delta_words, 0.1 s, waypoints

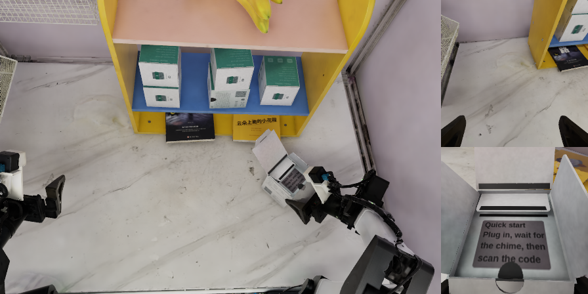R 286 881 296, -62 56 55, 68 3 74, 93. L -327 707 251, 11 48 87, 99 0 -13, 94. Camera 950, 7 90 43, 100 -8 0

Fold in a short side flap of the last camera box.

R right 24 up 30 near 23 tipaway 1 ccw 1 open 1 L right 1 tipaway 0 open 1
